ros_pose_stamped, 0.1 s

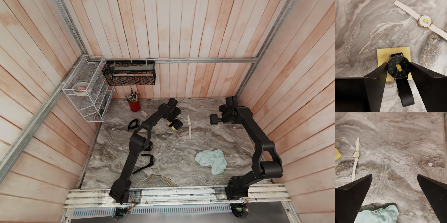R 378 -295 170, 43 1 -90, 1 -100 -1, 85. L 468 -2 44, 23 -30 -92, -80 -60 0, 34. Camera -112 57 892, 63 -1 -78, -2 -100 0
right_pose: {position: {x: 0.3781, y: -0.2954, z: 0.1703}, orientation: {x: -0.975, y: -0.005, z: -0.223, w: 0.005}}
right_gripper: {position: 0.0849}
left_pose: {position: {x: 0.4676, y: -0.0016, z: 0.0444}, orientation: {x: 0.877, y: -0.439, z: 0.176, w: 0.085}}
left_gripper: {position: 0.0344}

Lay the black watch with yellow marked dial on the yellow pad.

right_pose: {position: {x: 0.3782, y: -0.2957, z: 0.1701}, orientation: {x: -0.975, y: -0.004, z: -0.223, w: 0.004}}
right_gripper: {position: 0.0852}
left_pose: {position: {x: 0.4779, y: -0.0048, z: 0.0314}, orientation: {x: 0.879, y: -0.435, z: 0.175, w: 0.084}}
left_gripper: {position: 0.0000}
